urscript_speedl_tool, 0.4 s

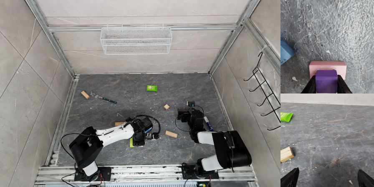R 311 901 462, -5 46 89, 100 -2 6, 93. L 0 928 263, 13 99 1, 2 1 -100, 29. Camera 964, 0 83 55, 100 0 0

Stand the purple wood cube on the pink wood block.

speedl(in_tool([0.000, 0.000, 0.000, 0.00, 0.00, 0.00]), a=5) # right
rq_move(0) # right
speedl(in_tool([0.000, 0.000, 0.000, 0.00, -0.01, 0.01]), a=5) # left
rq_move(234) # left
